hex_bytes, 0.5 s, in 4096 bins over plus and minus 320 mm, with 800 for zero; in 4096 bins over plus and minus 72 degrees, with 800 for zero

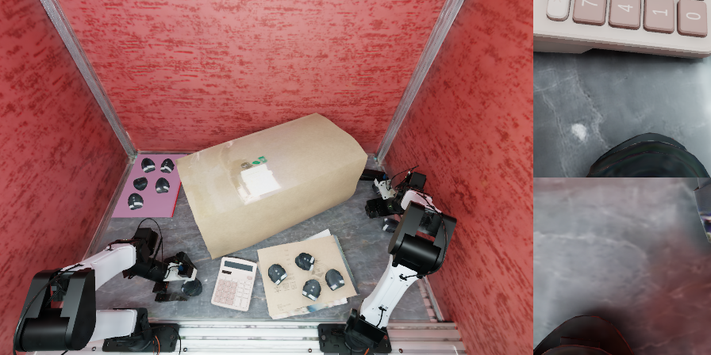R 439 833 549, -8 86 50, 98 -4 21, 90. L -240 848 267, 67 74 -7, -13 2 -99, 89. Camera 878, 1 77 64, 100 -1 0

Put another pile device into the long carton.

7E47EB81C8107EB8020057FA82A81A7D77FF7FC015
